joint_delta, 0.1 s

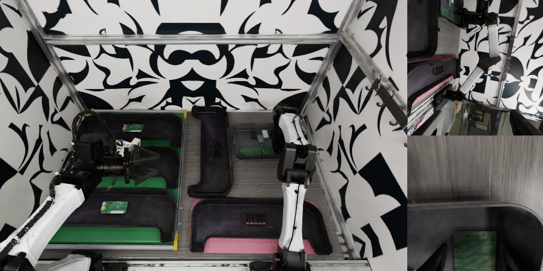R joints -6 151 137 -75 12 83, 502 -402 17, -1 -20 -98, -100 0 1, 62. L joints -8 69 50 -10 66 -68, 267 104 280, 18 -96 -20, 15 -17 97, 72. Camera -104 -43 911, 61 -1 -79, -1 -100 1

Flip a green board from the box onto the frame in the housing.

R498496491510495499477
